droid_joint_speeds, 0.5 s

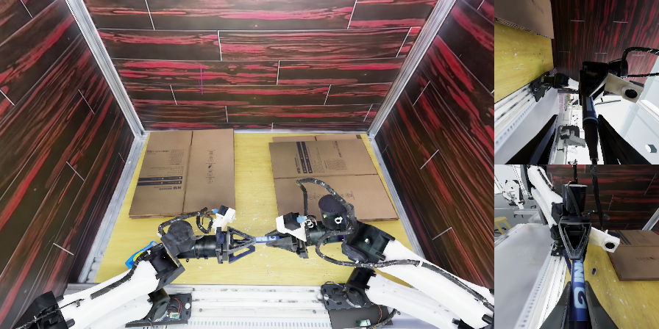R joints 45 44 34 -14 -40 -17, 109 -37 242, 3 95 -32, 100 -3 1, 18. L joints -49 50 15 33 42 -90, 104 17 228, -2 -100 -3, 3 -3 100, 54. Camera -120 35 874, 61 -3 -79, -6 -100 -1

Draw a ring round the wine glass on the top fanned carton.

[0.00, 0.00, -0.02, 0.03, 0.00, 0.00, 1.00, -0.07, 0.09, 0.02, 0.03, -0.07, 0.00, 0.42]
